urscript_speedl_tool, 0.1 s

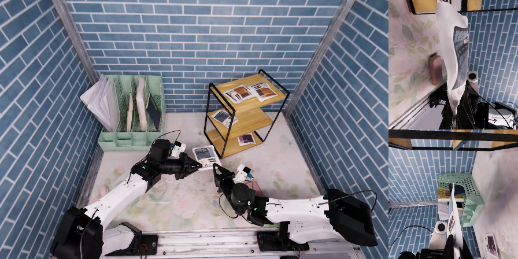R 102 692 385, -41 9 91, 4 100 -8, 4. L 34 684 380, 90 37 22, 36 -93 10, 5. Camera 898, 2 77 64, 100 -2 0

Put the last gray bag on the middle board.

speedl(in_tool([0.000, 0.000, 0.000, 0.00, 0.00, 0.00]), a=5) # right
rq_move(255) # right
speedl(in_tool([0.000, 0.000, 0.000, 0.00, 0.00, 0.00]), a=5) # left
rq_move(255) # left
